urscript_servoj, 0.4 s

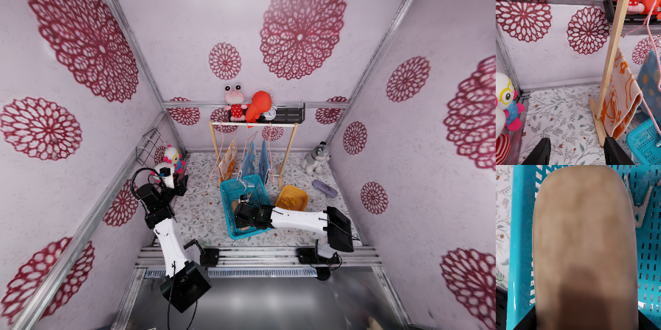R joints 71 99 73 -36 8 54, 155 87 114, 30 39 -87, 32 -90 -29, 66. L joints 37 51 43 -9 48 11, 298 377 301, 96 -20 -19, -20 -98 2, 49. Camera -112 56 891, 63 0 -77, 0 -100 0
servoj([1.2391, 1.7344, 1.2680, -0.6221, 0.1451, 0.9406]) # right
rq_move(74) # right
servoj([0.6512, 0.8922, 0.7512, -0.1561, 0.8369, 0.1912]) # left
rq_move(122) # left

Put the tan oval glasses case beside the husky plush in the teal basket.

servoj([1.2344, 1.8990, 1.1662, -0.4151, 0.1921, 0.9412]) # right
rq_move(91) # right
rq_move(119) # left
